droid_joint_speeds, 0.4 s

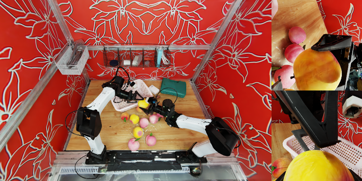R joints 40 86 38 38 -19 -16, 307 13 209, 53 84 -14, 84 -49 24, 75. L joints -18 101 87 -55 60 -6, 317 49 233, -8 -88 -46, -37 -40 84, 98. Camera -132 74 869, 65 -1 -76, -1 -100 0

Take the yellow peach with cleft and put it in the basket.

[-0.01, 0.40, 0.58, -0.42, 0.29, 0.10, 0.65, -0.27, -0.97, -0.84, 0.08, -1.04, 0.07, 0.00]
